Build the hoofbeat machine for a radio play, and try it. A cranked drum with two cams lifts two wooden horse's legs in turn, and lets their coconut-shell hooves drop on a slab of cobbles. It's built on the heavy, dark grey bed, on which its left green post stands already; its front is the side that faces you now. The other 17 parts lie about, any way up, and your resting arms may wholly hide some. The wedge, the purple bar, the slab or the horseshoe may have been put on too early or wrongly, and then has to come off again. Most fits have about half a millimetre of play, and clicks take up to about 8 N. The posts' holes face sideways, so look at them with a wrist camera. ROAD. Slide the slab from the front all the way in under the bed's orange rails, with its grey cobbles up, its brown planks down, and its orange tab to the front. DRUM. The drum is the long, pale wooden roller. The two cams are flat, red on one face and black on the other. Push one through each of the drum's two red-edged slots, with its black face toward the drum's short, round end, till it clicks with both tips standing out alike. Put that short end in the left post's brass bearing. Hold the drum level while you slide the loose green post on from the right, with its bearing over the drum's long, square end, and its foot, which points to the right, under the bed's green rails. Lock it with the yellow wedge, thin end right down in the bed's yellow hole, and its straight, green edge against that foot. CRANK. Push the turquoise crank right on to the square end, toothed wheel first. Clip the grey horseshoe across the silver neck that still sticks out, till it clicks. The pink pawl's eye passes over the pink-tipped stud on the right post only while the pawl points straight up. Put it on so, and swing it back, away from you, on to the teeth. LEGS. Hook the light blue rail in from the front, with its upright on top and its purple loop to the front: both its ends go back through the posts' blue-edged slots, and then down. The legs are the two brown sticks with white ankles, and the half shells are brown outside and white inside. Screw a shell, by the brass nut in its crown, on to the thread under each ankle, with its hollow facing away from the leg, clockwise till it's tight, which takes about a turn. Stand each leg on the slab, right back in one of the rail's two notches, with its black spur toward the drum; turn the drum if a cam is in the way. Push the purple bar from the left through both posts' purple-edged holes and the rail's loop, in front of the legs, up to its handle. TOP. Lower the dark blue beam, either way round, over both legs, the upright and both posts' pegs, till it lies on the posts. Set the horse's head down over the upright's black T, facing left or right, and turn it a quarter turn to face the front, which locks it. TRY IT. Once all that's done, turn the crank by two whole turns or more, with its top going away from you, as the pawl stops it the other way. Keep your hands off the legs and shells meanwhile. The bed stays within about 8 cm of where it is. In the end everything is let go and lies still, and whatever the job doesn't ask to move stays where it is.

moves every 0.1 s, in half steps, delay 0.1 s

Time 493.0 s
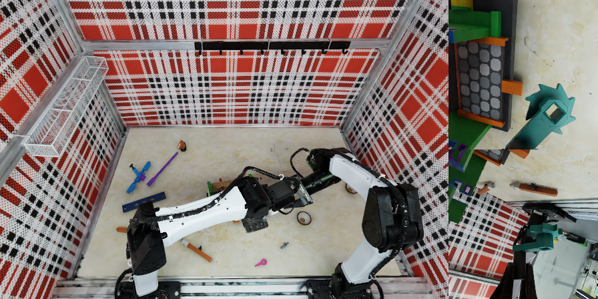C550 R538678338413543475539528412046 L519679330504597525534522409015

R470498473419522499500 L503470490466472475490
R464512470443512499500 L505472491480484483490
R457522466462504498500 L503476490488492488490
R466524471476500498500 L502484489492496493490
